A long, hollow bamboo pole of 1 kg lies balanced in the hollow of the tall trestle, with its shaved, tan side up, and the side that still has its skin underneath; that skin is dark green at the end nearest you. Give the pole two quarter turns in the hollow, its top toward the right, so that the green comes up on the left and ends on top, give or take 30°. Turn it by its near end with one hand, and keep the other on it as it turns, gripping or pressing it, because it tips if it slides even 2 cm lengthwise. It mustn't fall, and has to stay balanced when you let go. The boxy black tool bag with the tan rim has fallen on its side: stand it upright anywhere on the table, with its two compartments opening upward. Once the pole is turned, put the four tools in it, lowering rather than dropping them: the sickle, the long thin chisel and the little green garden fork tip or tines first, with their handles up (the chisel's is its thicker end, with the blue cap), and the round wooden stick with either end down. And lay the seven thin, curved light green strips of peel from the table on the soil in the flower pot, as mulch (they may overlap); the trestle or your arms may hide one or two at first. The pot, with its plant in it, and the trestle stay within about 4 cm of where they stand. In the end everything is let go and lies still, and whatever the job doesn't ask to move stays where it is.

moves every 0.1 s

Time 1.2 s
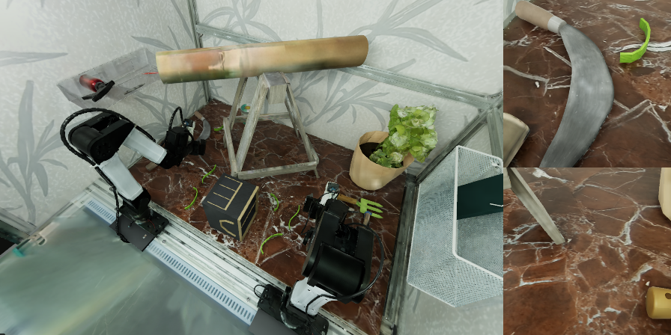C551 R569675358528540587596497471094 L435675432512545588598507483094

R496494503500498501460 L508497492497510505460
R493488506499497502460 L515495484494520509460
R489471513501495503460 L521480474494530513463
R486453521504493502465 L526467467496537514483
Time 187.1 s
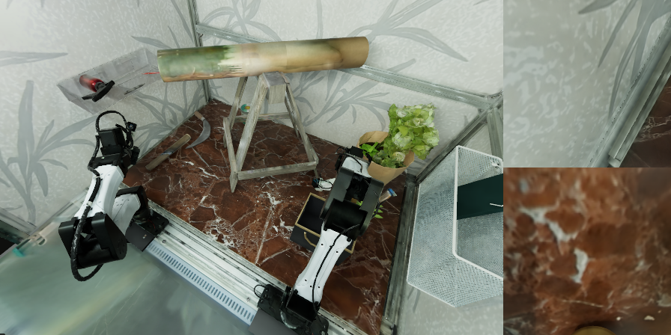C551 R591690367524597507534484593025 L375658401459556572584553508049

R492461492499498503490 L526509521484508494518
R490444492502496502490 L533508528482510493500
R487430492507494500490 L538509533481510495500
R485420492511492497490 L539511534481509496500
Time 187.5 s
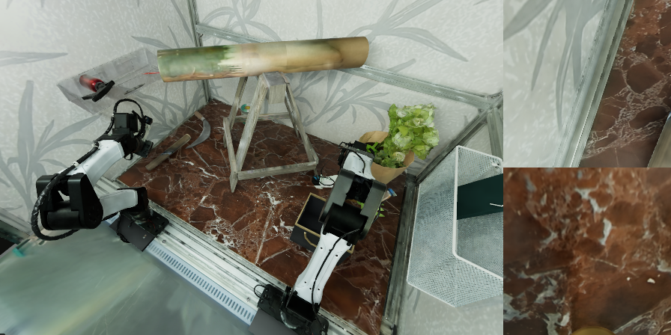C551 R588682364520598506532487594025 L385662410472571565587547487058

R481420491514490494490 L541512533481508498500
R477429488513489492490 L541513532481507499500
R474438488510490489490 L541512530481507500500
R473441494509490485490 L540515528479507500500
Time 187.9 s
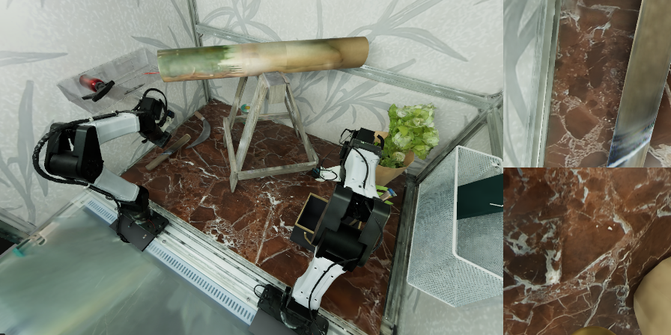C551 R583660361525594522523472593025 L400667423481584551585540466058

R476438498510493482490 L538514525478507499500
R480435498510496479490 L538513522476508498500
R484428497513502477490 L531506522481507496500
R485424496515506476490 L525502521486505496500
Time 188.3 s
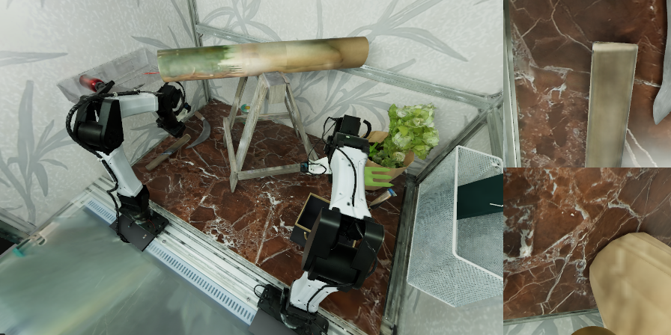C551 R572641362538585535507460591025 L413669438488593536582529451058

R488424494518511479490 L513502508490503498500
R491423493521515482490 L507504497492502499500
R495424488525521486490 L501507489492502500500
R496426484529525489490 L500507490493501501500
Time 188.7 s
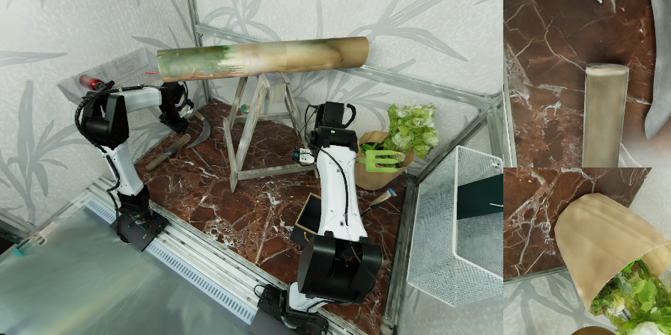C551 R566623361553573544507445583025 L415669440490594533582526450058

R498430479533530494490 L501506492495501501500
R500433475537533498490 L501505493495501501500
R503441473539535502490 L500504495496501501500
R505448471540536504490 L501503497
